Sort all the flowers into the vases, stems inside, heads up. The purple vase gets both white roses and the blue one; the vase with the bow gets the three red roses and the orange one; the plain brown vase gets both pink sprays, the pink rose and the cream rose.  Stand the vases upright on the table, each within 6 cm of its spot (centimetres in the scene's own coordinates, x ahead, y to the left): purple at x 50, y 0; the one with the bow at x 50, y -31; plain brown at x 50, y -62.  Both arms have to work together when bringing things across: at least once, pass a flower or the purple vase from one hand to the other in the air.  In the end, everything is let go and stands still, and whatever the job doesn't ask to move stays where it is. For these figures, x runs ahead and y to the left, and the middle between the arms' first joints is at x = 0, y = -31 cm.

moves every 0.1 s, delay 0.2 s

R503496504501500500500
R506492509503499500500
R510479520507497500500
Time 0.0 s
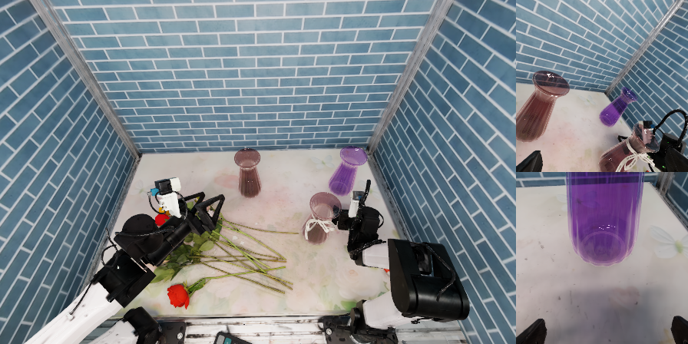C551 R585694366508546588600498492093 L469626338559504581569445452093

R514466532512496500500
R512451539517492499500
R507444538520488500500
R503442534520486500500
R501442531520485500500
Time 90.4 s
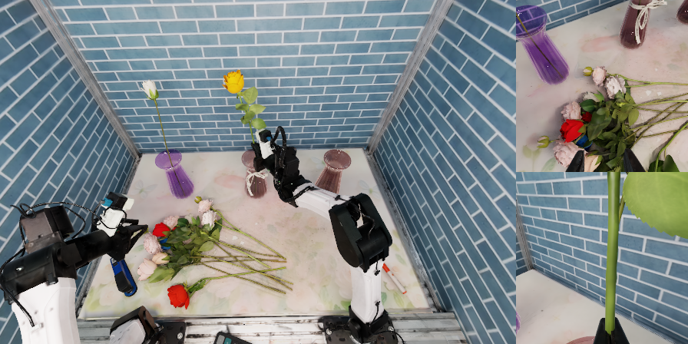C551 R495647406441501581581497559002 L421640325538561569587501451030

R505496499503503502499
R505496499503503502499
R505497499503503502499
R504496499503502502499
R503495499503501502499
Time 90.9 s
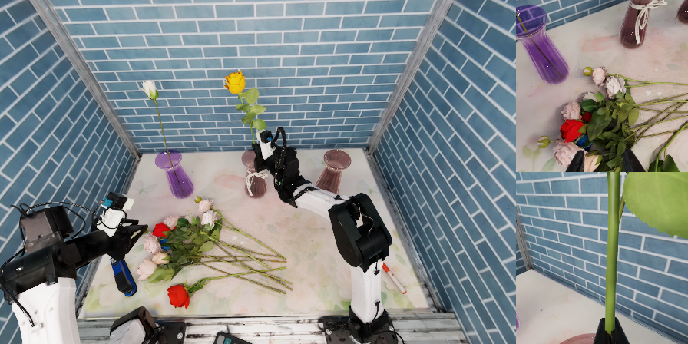C551 R496648406442501581581497558002 L421640325538561569587501451030

R501494499
R501496499
R501498500
R500499500
hold
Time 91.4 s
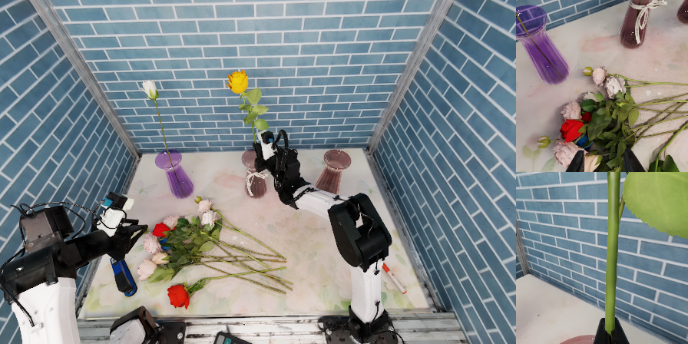C551 R496647406443498582582497557002 L421640325538561569587501451030

hold
R500500500499500500530
R500500500499500500530
R500500500499500499520
hold
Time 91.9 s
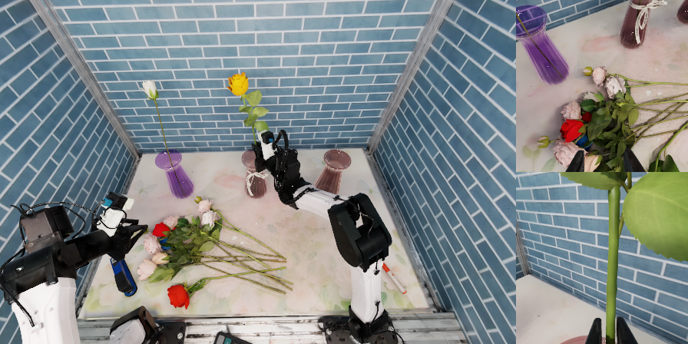C551 R496647406443498582582498557020 L421640325538561569587501451030

hold
hold
hold
R500498500
R504496493
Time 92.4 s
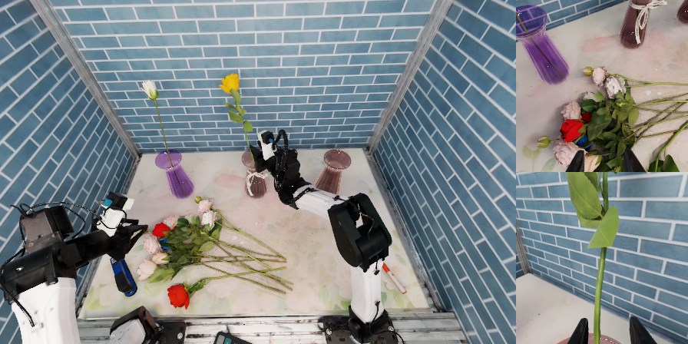C551 R496647406443498582582498557030 L421640325538561569587501451030

R509494486
R515493473
R519491463500499499500
R517488464
R507488462500497495500
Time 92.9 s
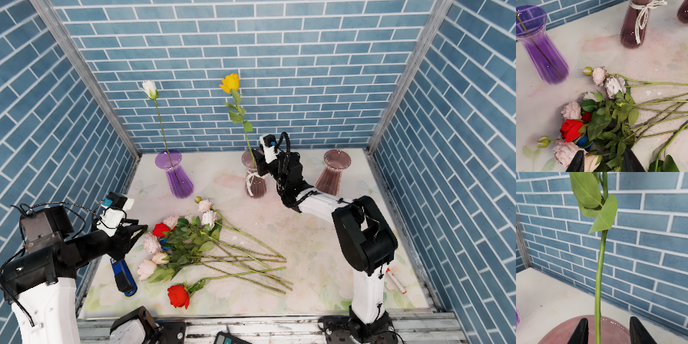C551 R499649401443502582582498557030 L421640325538561569587501451030

R498495459496495491500
R495502468495495491500
R488513466491493487500
R483524464488492483500
R485527470488493485500
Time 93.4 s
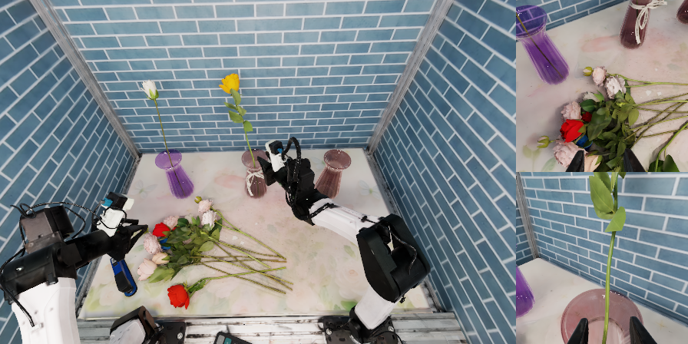C551 R503644388442507581581495559030 L421640325538561569587501451030

R485530468487493483495
R487535468485493482495
R485539465484492479493
R484536464484490479500
R486533466485490479494
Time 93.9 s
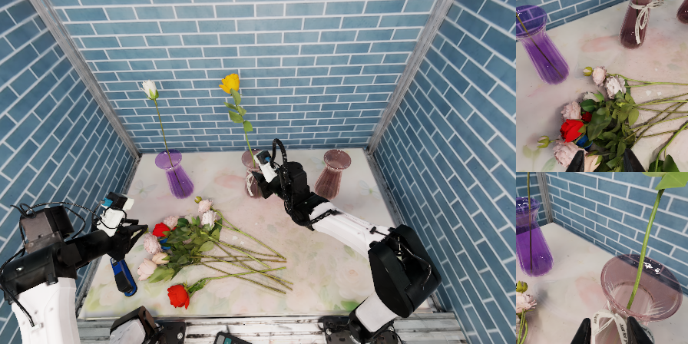C551 R498653377438530573573490567025 L421640325538561569587501451030

R489531467485490479500
R492534466484490479495
R494538465483489478500
R497542463482489477500
R498546462482488476500
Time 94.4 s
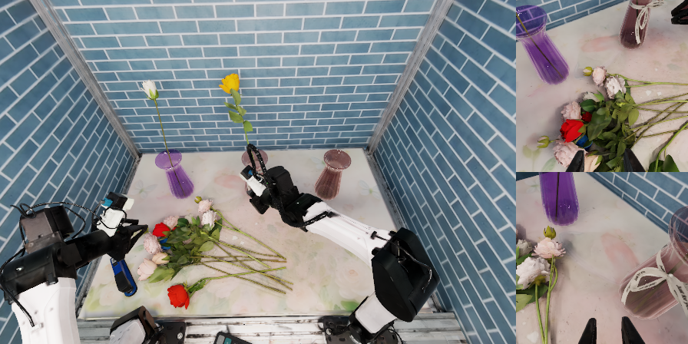C551 R493663366440554559563486577018 L421640325538561569587501451030

R501548459481488475500
R504547457481488475500
R507544456481488476500
R510542455481488476500
R512540455481488476500
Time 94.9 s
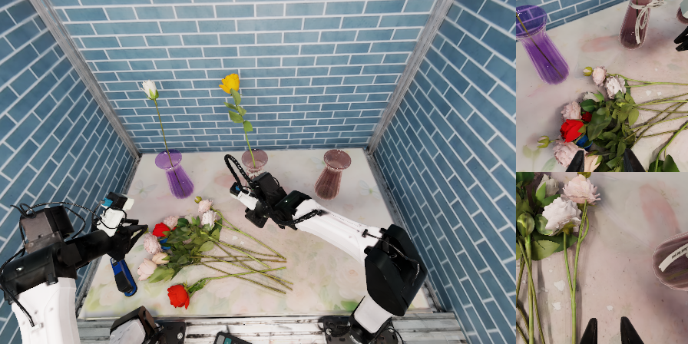C551 R492675352451579537547488587017 L421640325538561569587501451030

R512537457482489478500
R512531463484491481500
R512527467486492483500
R511523471488493485500
R510521474489494487500
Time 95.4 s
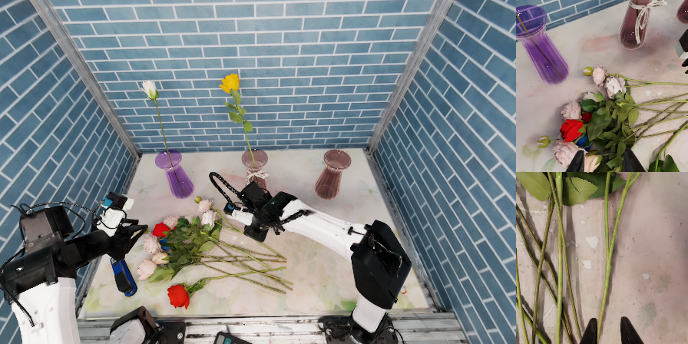C551 R493684340466592519535493594017 L421640325538561569587501451030

R510519476490494488500
R509517479491495489500
R508515481492495490500
R507515482492496491500
R507515482492496491500
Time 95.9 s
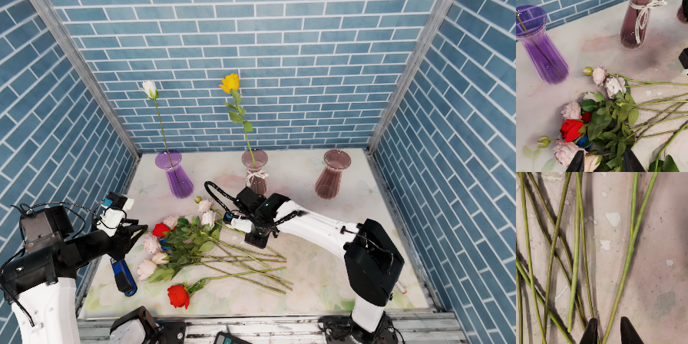C551 R496688334476597510529498596017 L421640325538561569587501451030

R507516482492496491500
R507515483492496491500
R506513486493496492500
R506511488494497493500
R506510489495497494500
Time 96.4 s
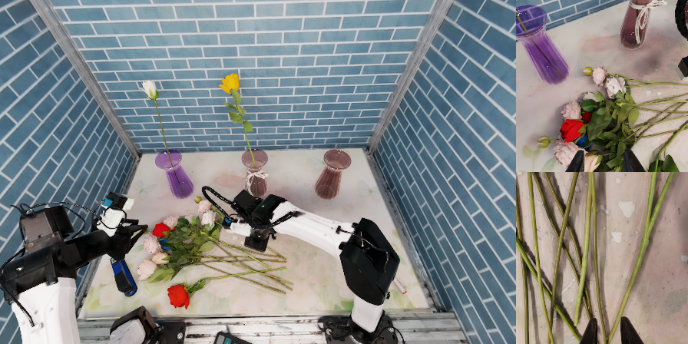C551 R496689331480598506527500596017 L421640325538561569587501451030

R506510489495498495500
R505510489495498495500
R505509490495498495500
R504507492496499496500
R502503496
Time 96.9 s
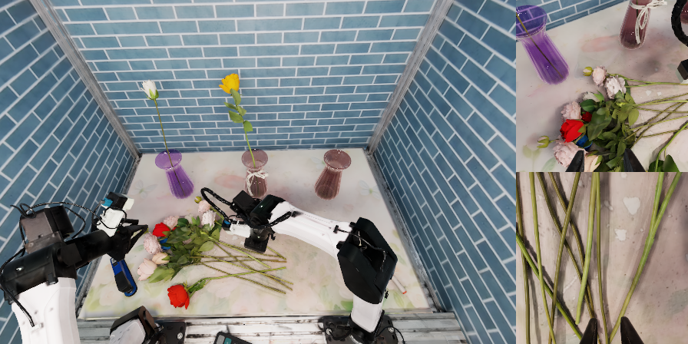C551 R496690330482598504525500597017 L421640325538561569587501451030

hold
hold
hold
hold
hold
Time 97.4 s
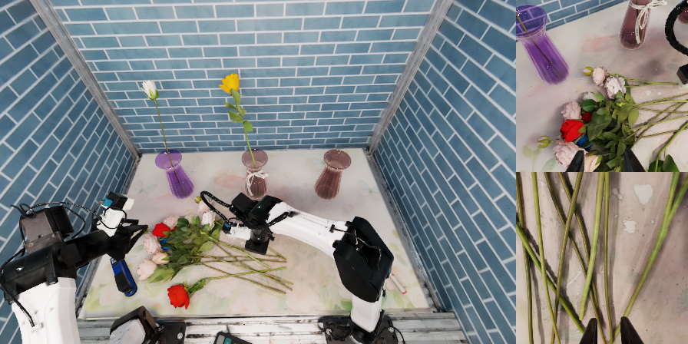C551 R498692328486599501524502597017 L421640325538561569587501451030

R500508500500499500500
R501516501
R502531501500498499500
R503544500
R503537500
R500532502
R496528504
R497525503
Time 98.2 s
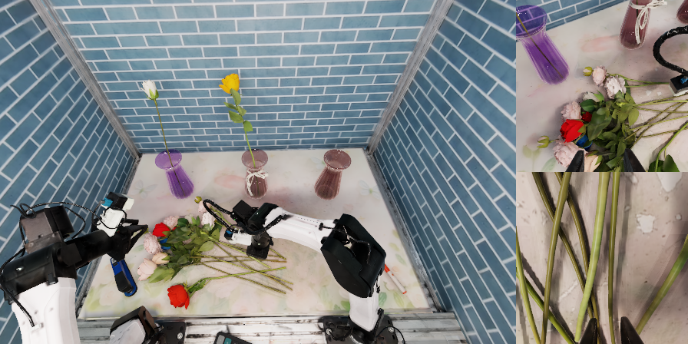C551 R499702328488599499523504597017 L421640325538561569587501451030

R499524501
R500516500
R501511500
R502508499
R503508497
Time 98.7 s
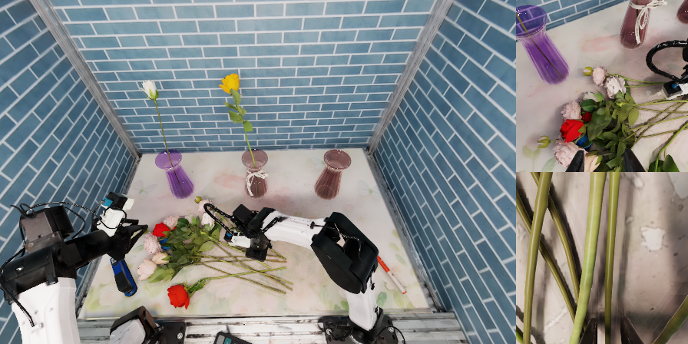C551 R497709329487599500523503597017 L421640325538561569587501451030

R504508496
R505508496
R504506497
R502504499
R501502499500500499484
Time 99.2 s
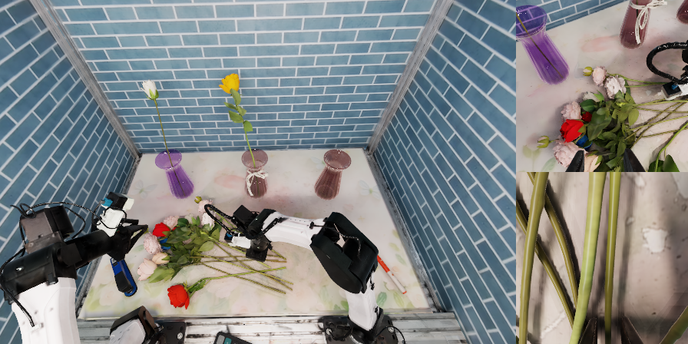C551 R497710329487599501523503597017 L421640325538561569587501451030

R501502499500500499484
R501503499500500499495
R501502499
R501502499
R501502499
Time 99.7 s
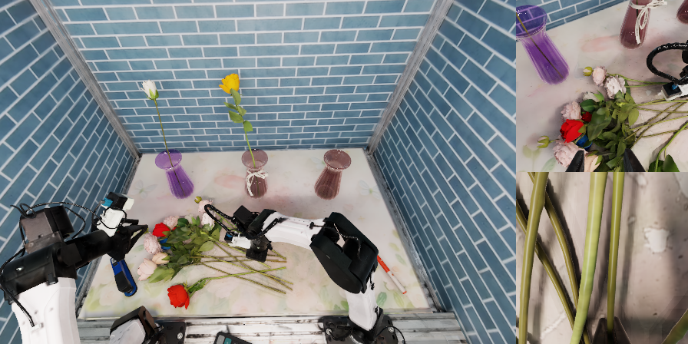C551 R497710329486599501523502597004 L421640325538561569587501451030

R501497499
R501491499
R502475498501500503498
R502459498502500508498
R503440496504500514498
R503426497506500520498
R500430498505499521498
R500443499504500518498
R498466498501499512498
R499480497500499507498
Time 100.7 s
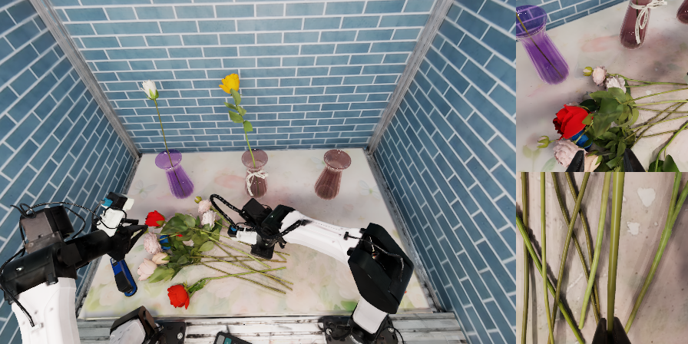C551 R499692327473596506522500597004 L421640325538561569587501451030

R498486498499499506498
R498485500500500505498
R498485501501500505498
R498485501501500505498
R498485502501500505498
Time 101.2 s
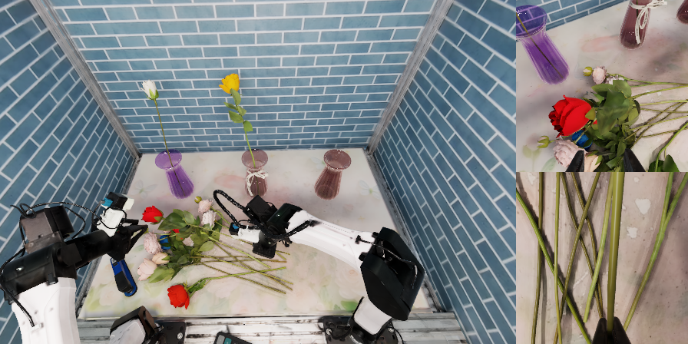C551 R499689326469595505521502598004 L421640325538561569587501451030

R498487502501500504498
R498493501
R498497501
R498498501
R498498501
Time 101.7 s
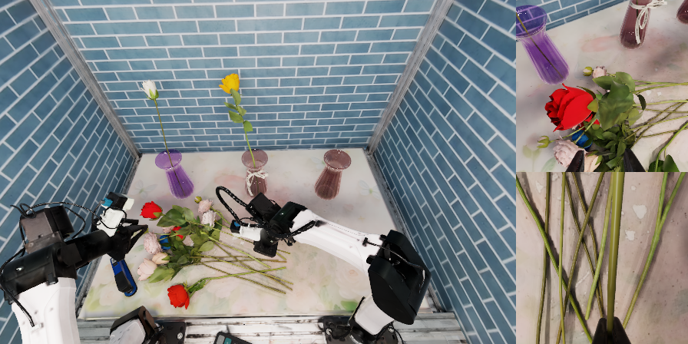C551 R499686326465594505522503598004 L421640325538561569587501451030

R498498502
R498498502
R498498502
R498499501
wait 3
R499500503501501502498
R497499505502501505498
R493496510504502511498
R490494514505502517498
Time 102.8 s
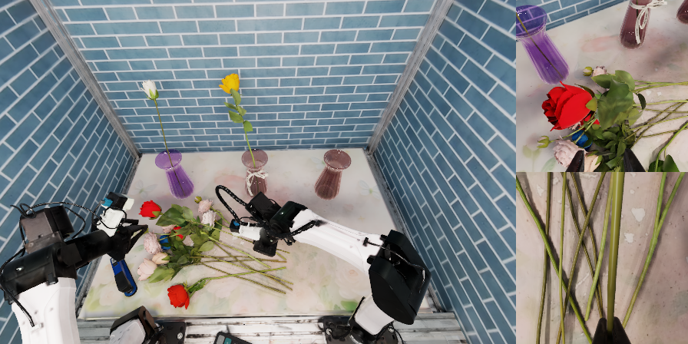C551 R499685327464593506521502598004 L421640325538561569587501451030

R488492517507503521498 L506498502501502498500
R484490519508503524498 L512496505502504497500
R482487519508502525498 L525492510506508494500
R482485520508502526498 L535489515509511491500
R484485517507501522498 L533488515509510491500
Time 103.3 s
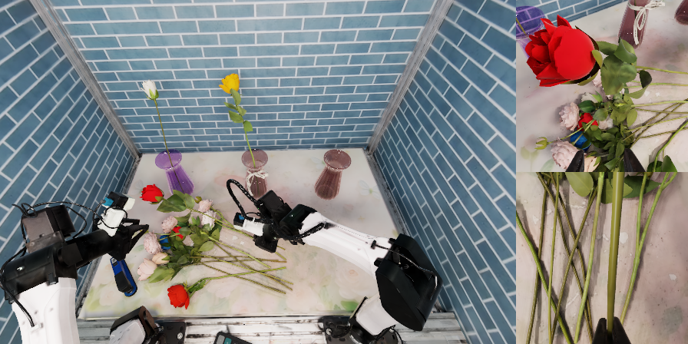C551 R496684332448584512524501597004 L423640325540560569586500450030

R485484515508501522498 L534482517511510490500
R485482514508501522498 L536478519513511489500
R488483513507501521498 L536479518512511490500
R489481514508501521498 L537477519513511489509
R489479515508501522498 L539475520514511488509
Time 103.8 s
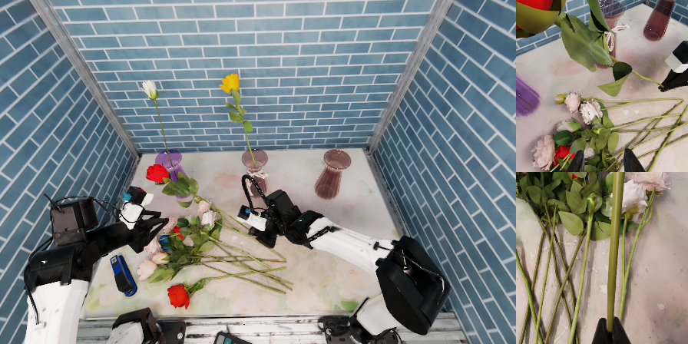C551 R493682337430569519527500596004 L437639330556551565577496437030

R491479513508501521498 L537477519513511489505
R492477513508501522498 L538476519513511488500
R493475513509500522498 L540473519514511488500
R494476512509500521498 L539474516514511488500
R496475511509500521498 L539473516515511488500
